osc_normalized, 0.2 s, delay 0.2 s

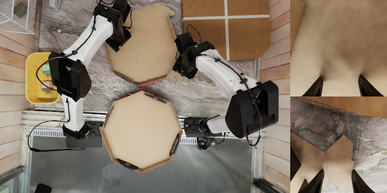R 273 -200 16, -7 -4 -100, -51 -85 7, 49. L 422 104 15, 1 1 -100, 71 -70 0, 58. Camera 139 -13 739, 2 0 -100, -3 -100 0

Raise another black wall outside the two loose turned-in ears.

[0.002, 0.002, 0.005, -0.034, 0.020, -0.004, -0.02, 0.000, 0.000, 0.000, 0.000, 0.000, 0.000, -0.28]
